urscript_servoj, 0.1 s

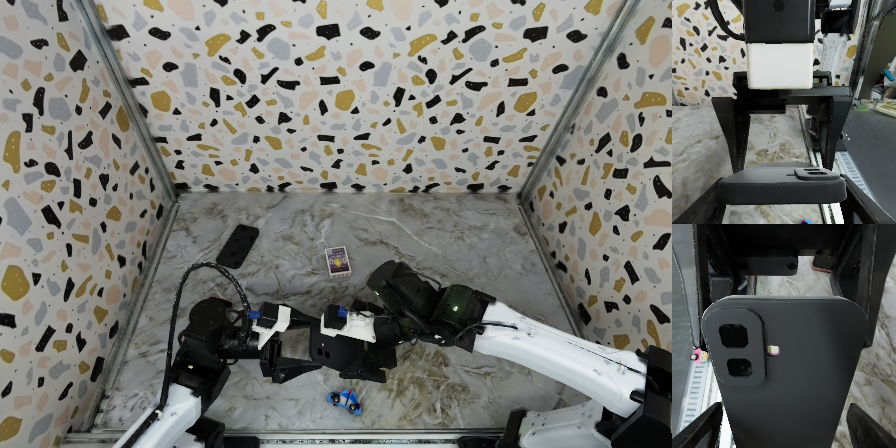R joints 58 79 68 -42 -23 -24, 137 32 216, -2 68 -74, 100 0 -3, 88. L joints -18 44 17 23 71 1, 138 90 243, 0 -100 -2, -100 0 4, 74. Camera -138 62 889, 65 -1 -76, 0 -100 1
servoj([1.0099, 1.3785, 1.1898, -0.7384, -0.4063, -0.4174]) # right
rq_move(13) # right
servoj([-0.3168, 0.7717, 0.2922, 0.4055, 1.2453, 0.0170]) # left
rq_move(51) # left

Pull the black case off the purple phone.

servoj([1.0101, 1.3778, 1.1888, -0.7376, -0.4048, -0.4154]) # right
rq_move(27) # right
rq_move(77) # left
